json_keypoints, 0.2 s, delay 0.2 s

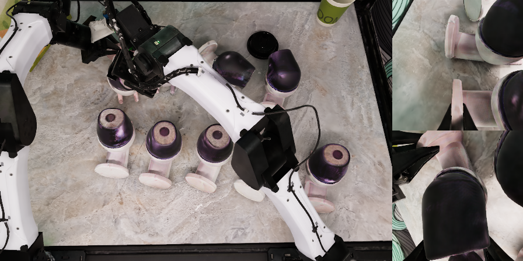R 403 118 112, 18 45 -87, -23 -84 -48, 63. L 527 157 68, 18 -69 -70, -98 -19 -7, 12. Camera -1 -21 828, 37 -3 -93, -1 -100 2
{"right": {"points": [381.3, 64.0, 216.9, 413.0, 153.2, 132.2, 393.5, 83.3, 92.0]}, "left": {"points": [504.8, 239.9, 152.4, 511.1, 154.2, 67.2, 542.5, 160.2, 69.5]}}

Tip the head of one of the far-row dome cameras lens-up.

{"right": {"points": [386.9, 64.1, 216.9, 420.4, 147.4, 130.4, 405.5, 90.5, 96.5]}, "left": {"points": [504.4, 239.6, 150.2, 515.1, 155.3, 64.9, 534.8, 159.0, 66.0]}}
